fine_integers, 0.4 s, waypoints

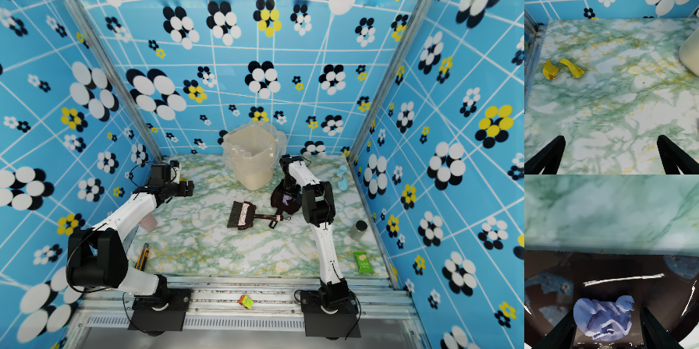R 455 -188 19, -4 -1 -100, -43 -90 2, 62. L 415 301 161, 69 0 -73, 0 -100 0, 93. Camera -116 -71 874, 65 2 -76, 2 -100 -1
45458,-18811,1904,30475,-6905,-609,6242,41528,30117,16120,-29178,50,-11619,9290

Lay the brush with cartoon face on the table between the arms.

45521,-18799,2355,30504,-6985,-488,6286,41535,30115,16120,-29180,39,-11622,9340
